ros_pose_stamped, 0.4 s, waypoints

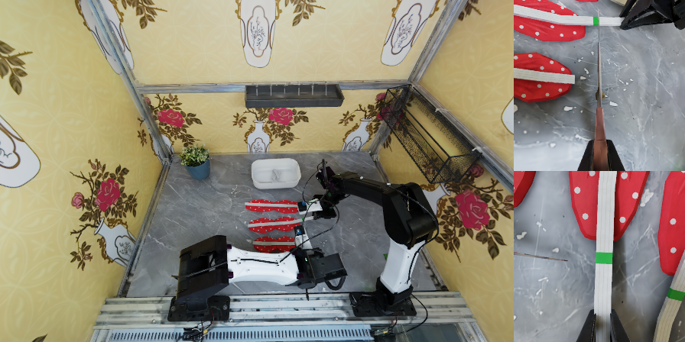R 321 -143 37, -4 28 -96, 99 13 -1, 11. L 140 -74 102, 59 -26 -76, 4 -93 35, 9. Camera -124 100 851, 66 0 -75, -2 -100 -2
right_pose: {position: {x: 0.3213, y: -0.1435, z: 0.0371}, orientation: {x: -0.653, y: -0.743, z: -0.093, w: 0.110}}
right_gripper: {position: 0.0115}
left_pose: {position: {x: 0.1396, y: -0.0737, z: 0.1020}, orientation: {x: 0.936, y: 0.075, z: 0.300, w: 0.165}}
left_gripper: {position: 0.0092}

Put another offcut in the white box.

right_pose: {position: {x: 0.3189, y: -0.1450, z: 0.0451}, orientation: {x: -0.662, y: -0.738, z: -0.089, w: 0.100}}
right_gripper: {position: 0.0000}
left_pose: {position: {x: 0.1420, y: -0.0746, z: 0.0967}, orientation: {x: 0.938, y: 0.066, z: 0.299, w: 0.160}}
left_gripper: {position: 0.0000}
